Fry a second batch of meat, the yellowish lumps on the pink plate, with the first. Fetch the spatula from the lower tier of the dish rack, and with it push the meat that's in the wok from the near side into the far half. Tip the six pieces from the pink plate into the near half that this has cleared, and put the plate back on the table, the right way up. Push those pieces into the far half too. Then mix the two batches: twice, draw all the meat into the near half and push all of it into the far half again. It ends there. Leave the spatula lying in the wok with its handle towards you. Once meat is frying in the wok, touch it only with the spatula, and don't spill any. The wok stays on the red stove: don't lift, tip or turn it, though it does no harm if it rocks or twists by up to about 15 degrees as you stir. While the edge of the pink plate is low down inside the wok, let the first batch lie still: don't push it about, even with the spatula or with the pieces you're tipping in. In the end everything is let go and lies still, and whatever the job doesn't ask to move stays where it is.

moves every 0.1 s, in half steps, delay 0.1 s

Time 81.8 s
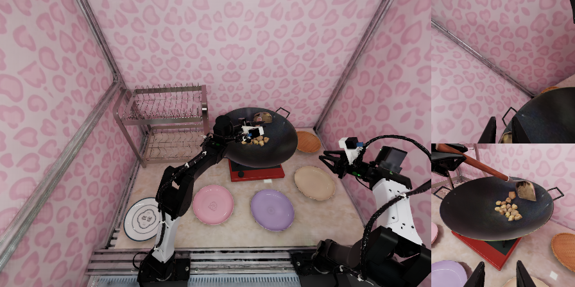C549 R604646358437528573576502565030 L551632388595490528525579444018

L497568496491502504490
L497564489489502503490
L495564484486502504490
L494568474481502506490
L489572469475502509490
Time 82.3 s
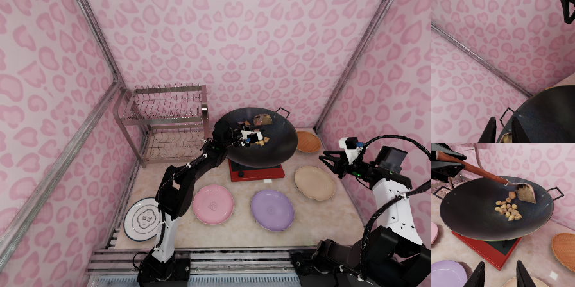C549 R604646358437528573576502565030 L551636386596488527525580445018

L490570460469502511490
L492566452467504511490
L496564441469504511490
L500566432469504511490
L503570422470504513490
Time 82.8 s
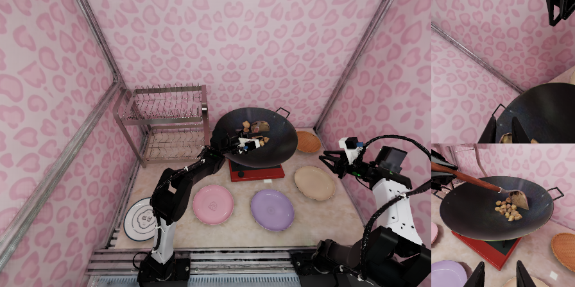C549 R604646358437528573576502565030 L548641379596490528525578442018

L506572417469504515490
L509570412465506515490
L509564412464506517490
L505558414462506516490
L502554412459508517490
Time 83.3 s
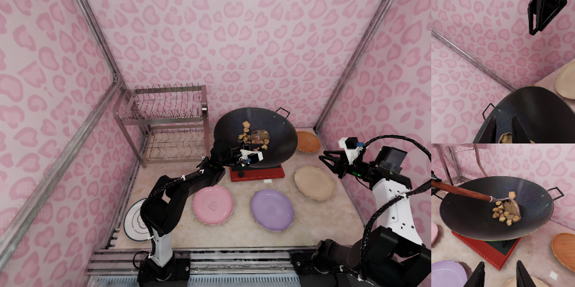C549 R604646358437528573576502565030 L549645367595494529523577441018

L498550408458510514490
L494546406458510511490
L489546407459512509490
L486544408459512508490
L488546425459514509490
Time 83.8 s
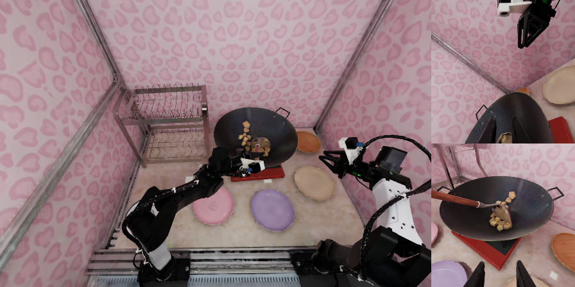C549 R604646358437528573576502565030 L547643354595496529522575437018

L490548438459516509490
L496536470458516514490
L497524494459516517490
L496500520462514516490
L498482538466512516490
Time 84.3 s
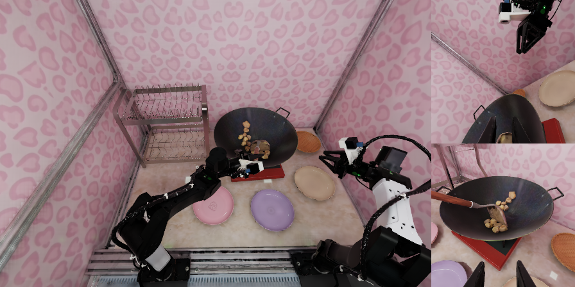C549 R604646358437528573576502565030 L546640351596498529522572434018

L503480540482506517490
L509484541497498519490
L519498533509488521490
L526512528515482522490
L527522526518478521490
